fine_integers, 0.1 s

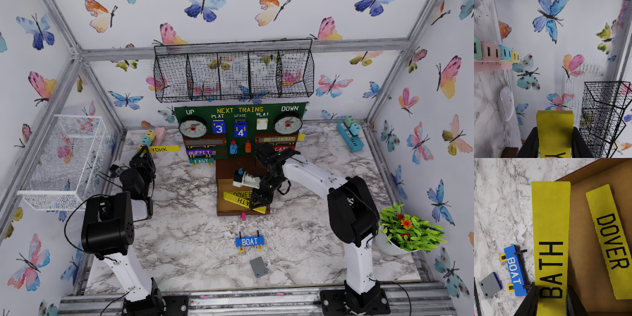R 310 -13 86, -20 48 -86, 90 -25 -35, 29. L 495 367 163, 100 3 -3, 3 1 100, 29. Camera -89 36 945, 57 0 -82, -3 -100 -2
30961,-1341,8561,-21357,-14943,-1565,2881,49492,36747,16344,12103,12576,12161,2906

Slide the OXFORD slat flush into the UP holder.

29837,-1243,11599,-20730,-12506,-1463,1778,46611,36727,16983,12086,12180,12146,1834
